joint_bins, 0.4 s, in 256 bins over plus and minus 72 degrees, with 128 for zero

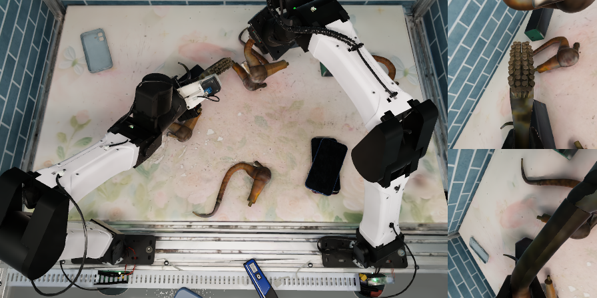R joints 27 122 120 -53 -6 73, 477 -38 203, 46 37 -81, -55 -60 -59, 17. L joints -27 85 42 17 1 45, 384 104 157, 79 -43 -44, -61 -48 -64, 14. Camera -30 22 843, 34 2 -94, 1 -100 -1

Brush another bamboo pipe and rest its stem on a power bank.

130 130 128 137 128 137 0 128 128 128 128 128 128 0
